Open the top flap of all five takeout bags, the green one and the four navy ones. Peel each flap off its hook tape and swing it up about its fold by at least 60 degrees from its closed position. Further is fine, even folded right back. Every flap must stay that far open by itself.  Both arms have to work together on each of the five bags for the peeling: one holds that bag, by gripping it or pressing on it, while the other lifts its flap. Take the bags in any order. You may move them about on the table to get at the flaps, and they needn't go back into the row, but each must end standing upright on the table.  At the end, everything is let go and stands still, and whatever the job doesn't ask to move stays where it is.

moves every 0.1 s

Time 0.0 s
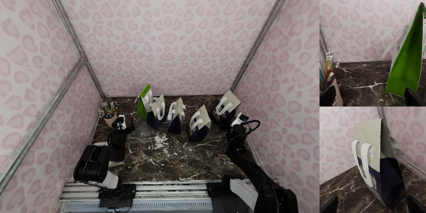C550 R606673367530519594588532466089 L441682377501500600600507499090

R492492499499498503490 L502499501500501500490
R485483498499496506490 L503499503499502500490
R475471498499493510481 L505498504498503500485
R469461498500492513481 L507496506499504500490
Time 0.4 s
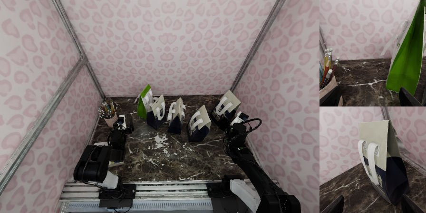C550 R603671366526522594588535467074 L441684377501502600600507499076

R465463497498491514481 L509491507500505500495
R476481497497494511489 L508487507502505500500
R475487496495494511494 L508487507501505499500
R473487496494494511500 L509486507501506499500
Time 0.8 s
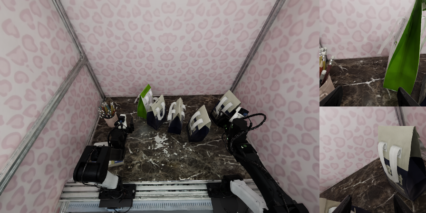C550 R593660366514525596586545475054 L443684379504506600600507495072

R465475496496493513500 L510486508501506499500
R475476497499495510500 L508487506502505499500
R476481497498496510500 L508488506501505499500
R474485497496496511500 L508488507501505499500
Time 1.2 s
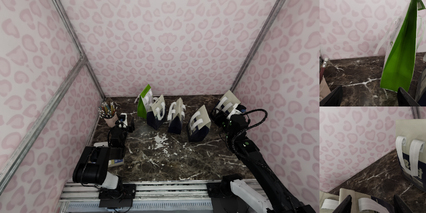C550 R585654366505527596583552481053 L444684380508507599599506492072

R464478498496494512500 L509485508501505499500
R476479498498497510500 L508485507502504499500
R477481498498498510500 L508485506502505499500
R474484498497498510500 L509486506502505499500
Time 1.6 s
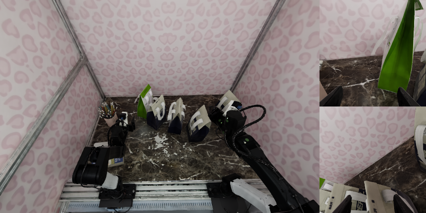C550 R574648365495530595578560485053 L445684381510509599599506489072

R464480499497496511500 L510485507502506499500
R475483499499498509500 L508484506502505499500
R476484499499499510500 L509484506502505499500
R473485499498498510500 L509484507502505499500
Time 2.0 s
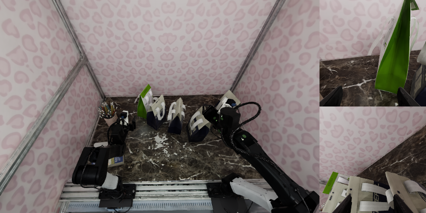C550 R562644365485532594573567489053 L447683383514511598599506485072

R462481500498496512500 L510484508502506499500
R474483501500498509500 L509485506502505499500
R475486501500498510500 L509486506502505499500
R472487501499498510500 L509486506501505499500
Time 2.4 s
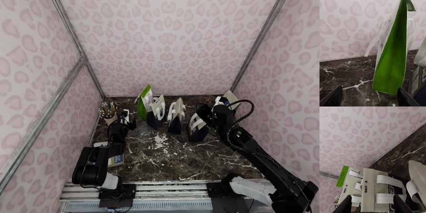C550 R552642365477533592567573491053 L449683384517512598598505482072

R461483502499496512500 L510484508501506499500
R471484502500497510500 L509484507502505499500
R472486502500498510500 L509485506502505499500
R469487502501498512500 L509486506501506499500
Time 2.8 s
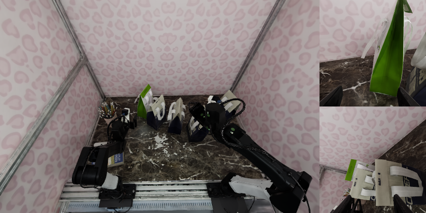C550 R541641365469534589562578492053 L450682385520514597598504479072

R457484503501496514500 L511485507501506499500
R469485504502497511500 L509485506502505499500
R469483505502498512500 L509486506502505499500
R466482504503497513500 L509487506501506499500
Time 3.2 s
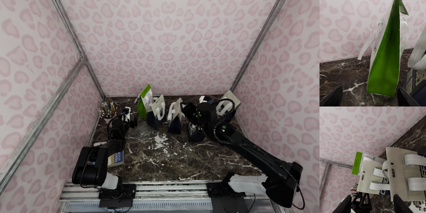C550 R530641366462534586556582493053 L452681386524515596597504475072

R455482504502495515500 L511486507501506499500
R467485504502496512500 L509487506501505499500
R467486504502496513500 L509489506501505499500
R463485503502495515500 L509489507500506499500
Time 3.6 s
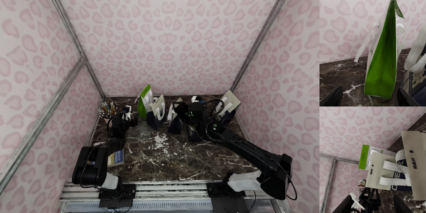C550 R521642367456532584550586493053 L453680387527516595596503473072

R453485503502494516500 L511488508500506499500
R463486503502495513500 L509489507501505499500
R464487503502495514500 L509492506500505499500
R462486503502495515500 L510494506499506499500
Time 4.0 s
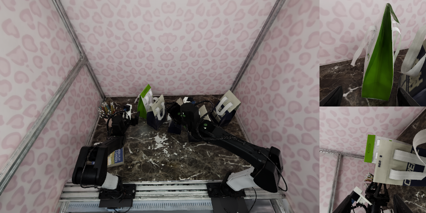C550 R509644367449530581543590494053 L455679389530517594595502469072

R453486503502493517500 L511492508499506499500
R463487502502494514500 L509492507500505499500
R464488502502494514500 L509492507500505499500
R461486502502494516500 L510493507499506499500
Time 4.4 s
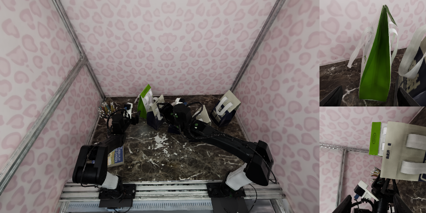C550 R497646369441525577533594495053 L457678390533518592594501466072

R455486502502493517500 L511492508499506499500
R462488501501494514500 L509492507500505499500
R468487500501494513500 L509493506500505500500
R473483500502495513500 L508494505500505500500
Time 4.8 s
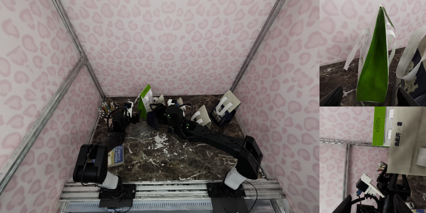C550 R487648369435521573525597494053 L458678391536520591593500463072

R474482500503495513500 L508493505500505500500
R475486499502496511500 L508492505501504499500
R478488499502496509500 L507493505501504500500
R481487500502497508500 L506493505501503500500
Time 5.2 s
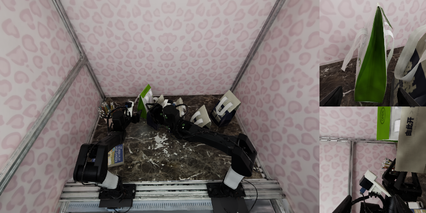C550 R482648370432517571519598494053 L459678392538521590592499461072

R483486500502497508500 L507492505501503500500
R484486499502497508500 L506492505502503500500
R484488499502497507500 L507492505502504500500
R484489499502497507500 L507492505502504500500
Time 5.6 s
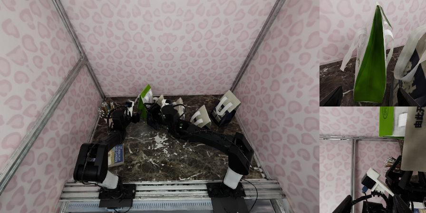C550 R478648370430515570515599494053 L459678392539522590592499461072

R487489499502498506500 L506491504502503500500
R490488498502498505500 L505491504502503500500
R493487498503499505500 L505491504502503500500
R493487498503499505500 L505491504502502500500
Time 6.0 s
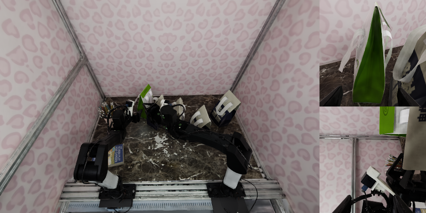C550 R477648370429514569514599495053 L460677393540521589591498459072

R494488498503499504500 L504492503
R494489498502499504500 L503497501
R495491499502499503500
R496493500
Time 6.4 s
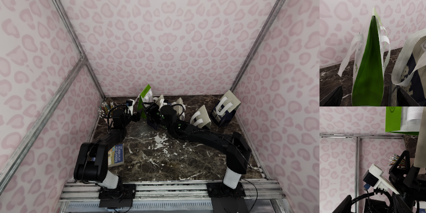C550 R475646370428510569511599497053 L461676393541520589591499458072

R498497501
hold
hold
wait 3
L505499512
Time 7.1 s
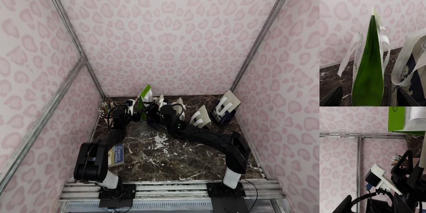C550 R475645370428509569510599497053 L461676393541520589591499458072

L509498523500501500500
L512498530
L511501530
L507504522
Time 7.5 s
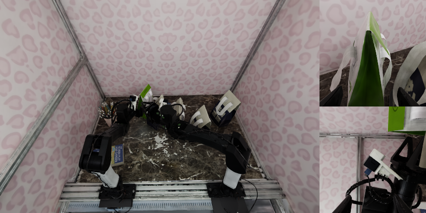C550 R475645370428509569510599497053 L466675402544520588590499456072

L504507516
L500508508
L498506505
L497502503
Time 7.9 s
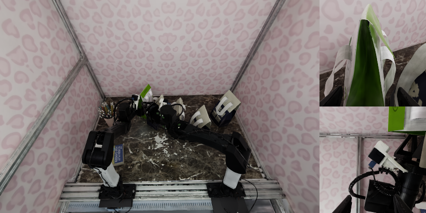C550 R475645370428509569510599497053 L467678405543522587590499456072

L497499503
L497498502502498499490
L497497502502498499490
L497497502502498499481
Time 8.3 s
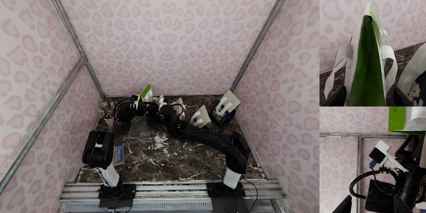C550 R475645370428509569510599497053 L467678405543522588590499456059

L497497502502498499481
L497498502501499499481
L498499501501499499481
L498499500501499500490
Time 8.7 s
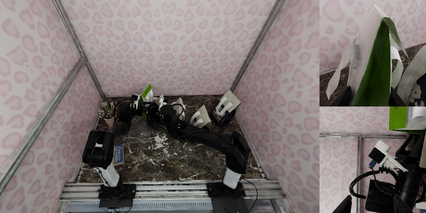C550 R475645370428509569510599497053 L467678406543521588590499456049

L498499500501499500490
L498489498500499500490
L498480495
L494468482500498499490
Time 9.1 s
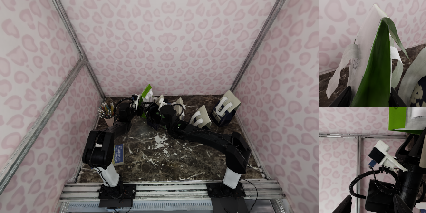C550 R475645370428509569510599497053 L466677405542521588590499457049

L491456469501496499490
L488459458501494499490
L486475452500493500490
L487498455496494500490
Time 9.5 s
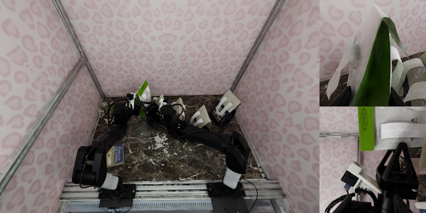C550 R475645370428509569510599497053 L463662394538515591592501462049

L487510456493494500490
L487509456494493500490
L487503456496493500490
L489499458497494500490
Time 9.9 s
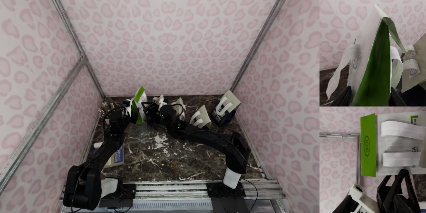C550 R475645370428509569510599497053 L460663383532517593594500467049

L490501463497495500490
L491506468496495500490
L492510473495496500490
L494511477494497501490
